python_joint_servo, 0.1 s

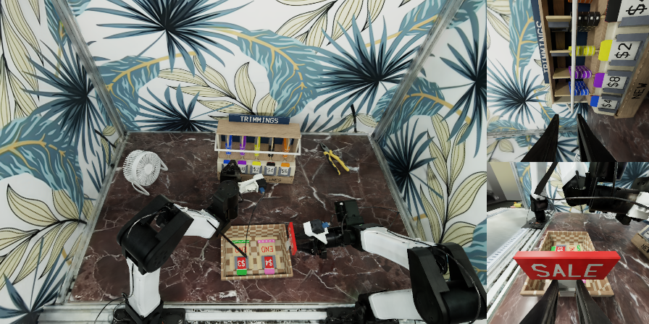R joints 8 80 27 -12 -72 -66, 193 -111 103, -4 96 -26, 100 4 2, 21. L joints -40 109 48 59 -36 90, 439 74 163, 100 -6 -7, -7 0 -100, 24. Camera -115 58 879, 62 -2 -78, -1 -100 2
right.servo_j([0.145, 1.391, 0.468, -0.209, -1.263, -1.143])
right.gripper.move(0.021)
left.servo_j([-0.692, 1.899, 0.833, 1.031, -0.634, 1.565])
left.gripper.move(0.024)

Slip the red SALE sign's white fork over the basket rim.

right.servo_j([0.148, 1.412, 0.470, -0.206, -1.249, -1.145])
right.gripper.move(0.010)
